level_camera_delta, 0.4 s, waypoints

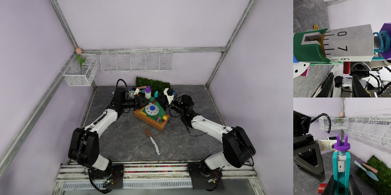R 67 595 481, -85 -1 53, 53 0 85, 21. L 3 620 462, 96 19 22, 22 -97 -10, 27. Camera 888, 0 78 63, 100 0 0

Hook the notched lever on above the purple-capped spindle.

R500500500500500500493 L457505480481491517520
